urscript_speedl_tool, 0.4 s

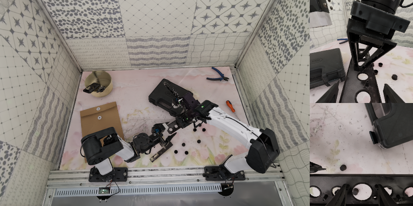R 123 841 384, -27 94 23, 82 10 57, 46. L 61 847 339, 82 8 57, 57 5 -82, 67. Camera 977, -2 86 51, 100 2 0

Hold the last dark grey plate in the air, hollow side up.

speedl(in_tool([0.000, 0.000, 0.000, 0.00, 0.00, 0.00]), a=5) # right
rq_move(141) # right
speedl(in_tool([0.000, -0.002, 0.010, 0.00, 0.00, -0.01]), a=5) # left
rq_move(73) # left
